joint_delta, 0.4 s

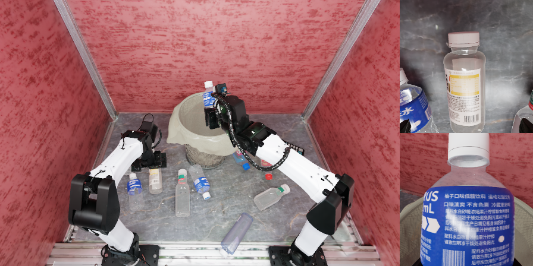R joints 42 100 100 -22 21 9, 431 3 355, 88 30 -36, 32 -95 -1, 58. L joints -9 94 73 -61 -2 -17, 314 260 115, 13 1 -99, 14 -99 0, 90. Camera -112 55 880, 63 0 -78, 1 -100 0

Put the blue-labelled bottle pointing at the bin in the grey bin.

R489531487600495481460
